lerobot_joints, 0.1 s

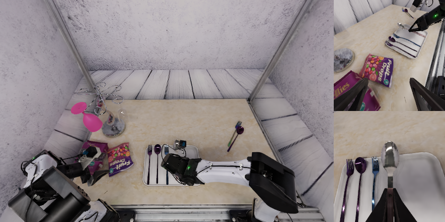R joints 64 105 58 -16 32 61, 254 12 58, 65 10 -75, -4 -99 -16, 11. L joints 53 84 52 -81 51 119, 199 355 151, 46 -68 -57, -82 -57 0, 83. Camera -60 63 800, 66 0 -75, 0 -100 -1
{"right_j1.pos": 64.2, "right_j2.pos": 105.0, "right_j3.pos": 57.8, "right_j4.pos": -16.5, "right_j5.pos": 32.5, "right_j6.pos": 61.1, "right_grip.pos": 12, "left_j1.pos": 52.7, "left_j2.pos": 84.2, "left_j3.pos": 51.7, "left_j4.pos": -81.0, "left_j5.pos": 50.8, "left_j6.pos": 119.3, "left_grip.pos": 89}

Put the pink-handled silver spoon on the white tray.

{"right_j1.pos": 64.5, "right_j2.pos": 108.7, "right_j3.pos": 56.6, "right_j4.pos": -11.6, "right_j5.pos": 31.4, "right_j6.pos": 60.1, "right_grip.pos": 0, "left_j1.pos": 52.7, "left_j2.pos": 84.2, "left_j3.pos": 51.7, "left_j4.pos": -81.0, "left_j5.pos": 50.8, "left_j6.pos": 119.3, "left_grip.pos": 90}
